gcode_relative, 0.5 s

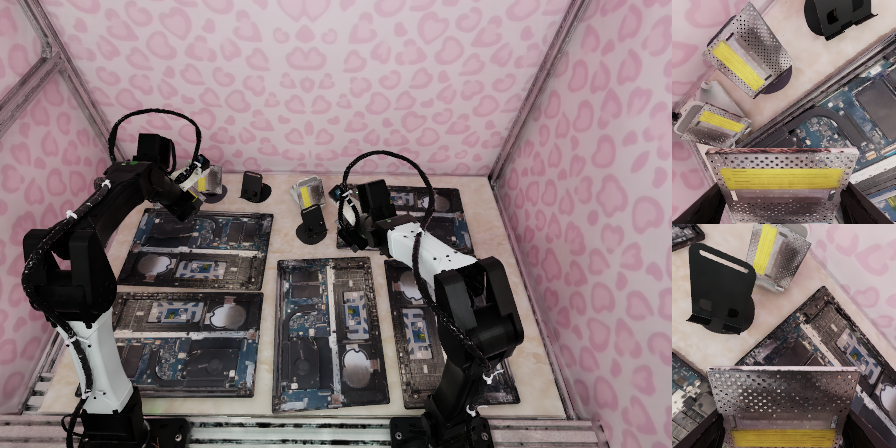R 452 -149 131, 66 21 -72, 61 -70 36, 78. L 516 292 140, 51 1 -86, -56 -75 -34, 78. Camera -139 -80 882, 62 -2 -79, -1 -100 2

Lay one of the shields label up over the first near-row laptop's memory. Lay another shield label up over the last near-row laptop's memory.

T1 G91 G1 X-15.4 Y-34.5 Z-4.1 A-7.7 B4.6 C3.6 S67.1
T2 G91 G1 X-52.0 Y30.3 Z0.5 A5.5 B5.1 C-6.0 S67.0
